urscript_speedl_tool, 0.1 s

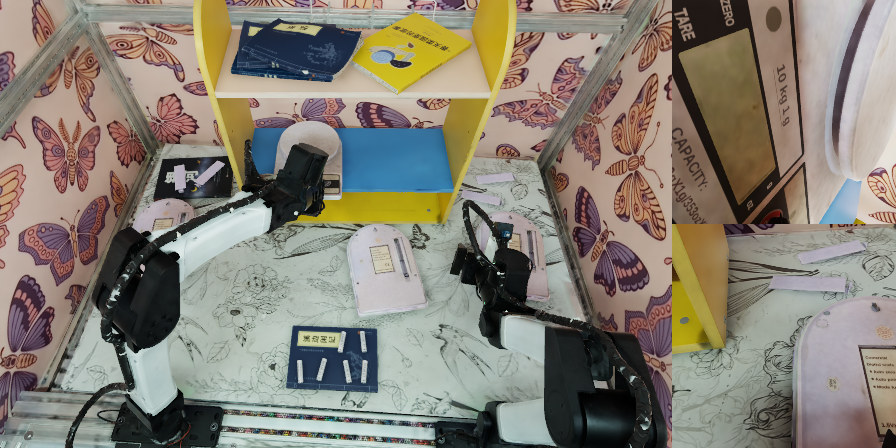R 320 762 453, 13 43 89, 99 3 -16, 94. L -51 673 577, 16 62 76, 11 -78 61, 0. Camera 848, 0 82 57, 100 1 0

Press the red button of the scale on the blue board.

speedl(in_tool([0.000, 0.000, 0.000, 0.00, 0.00, 0.00]), a=5) # right
rq_move(0) # right
speedl(in_tool([0.005, 0.002, -0.005, -0.02, -0.03, -0.02]), a=5) # left
rq_move(255) # left
